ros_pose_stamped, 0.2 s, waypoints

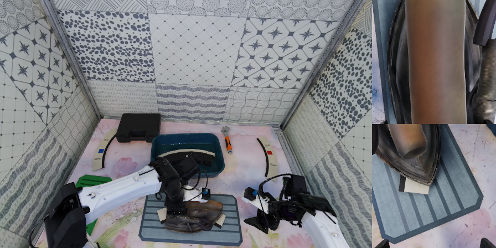R 186 -228 120, 22 58 -79, 93 -37 -1, 79. L 203 23 116, 0 -23 -97, -100 0 0, 75. Camera -55 14 820, 69 1 -72, 4 -100 2
right_pose: {position: {x: 0.1861, y: -0.2283, z: 0.1204}, orientation: {x: -0.782, y: -0.531, z: -0.267, w: 0.188}}
right_gripper: {position: 0.0790}
left_pose: {position: {x: 0.2035, y: 0.0229, z: 0.1158}, orientation: {x: 0.703, y: -0.701, z: 0.081, w: 0.082}}
left_gripper: {position: 0.0746}

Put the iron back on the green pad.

right_pose: {position: {x: 0.1862, y: -0.2281, z: 0.1205}, orientation: {x: -0.782, y: -0.531, z: -0.267, w: 0.188}}
left_pose: {position: {x: 0.2027, y: 0.0227, z: 0.1149}, orientation: {x: 0.706, y: -0.699, z: 0.077, w: 0.083}}
left_gripper: {position: 0.0753}
